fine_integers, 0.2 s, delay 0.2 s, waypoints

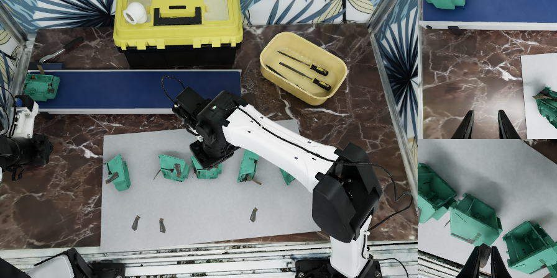R 268 -12 108, 2 2 -100, 53 -85 -1, 14. L 288 393 143, 42 -1 -91, 0 -100 1, 31. Camera -4 6 871, 39 -1 -92, -2 -100 0
26802,-1205,10778,-30028,-8576,-355,1386,28799,39303,14346,30543,12,6758,3054

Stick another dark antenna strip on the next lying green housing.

26361,-726,9916,-29882,-8995,-385,876,28817,39246,14269,30573,-75,6888,3100
